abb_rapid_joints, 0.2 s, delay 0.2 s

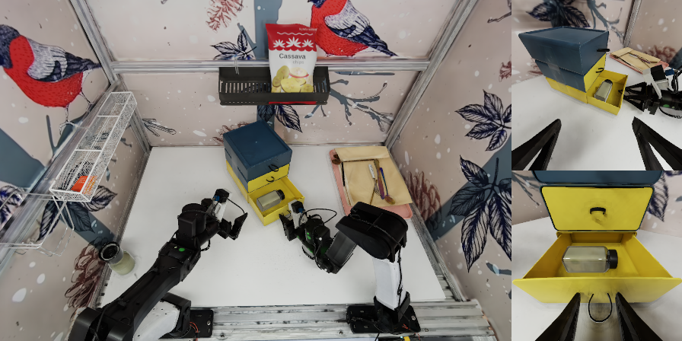R joints 42 118 27 74 14 4, 345 -47 45, 85 45 -29, 47 -88 -1, 49. L joints -20 55 22 13 17 6, 294 147 174, 75 -57 -35, -60 -80 0, 94. Camera -133 85 883, 64 -2 -77, -2 -100 1
T_ROB_R: MoveAbsJ [42.2,117.8,26.9,74.3,13.8,3.8], vmax, fine, tool0;
T_ROB_R: g_MoveTo 48.6;
T_ROB_L: MoveAbsJ [-19.7,55.3,22.0,13.1,16.6,5.8], vmax, fine, tool0;
T_ROB_L: g_MoveTo 94.4;

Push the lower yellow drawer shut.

T_ROB_R: MoveAbsJ [39.7,123.3,41.7,63.8,10.6,2.5], vmax, fine, tool0;
T_ROB_R: g_MoveTo 49.3;
T_ROB_L: g_MoveTo 95.5;
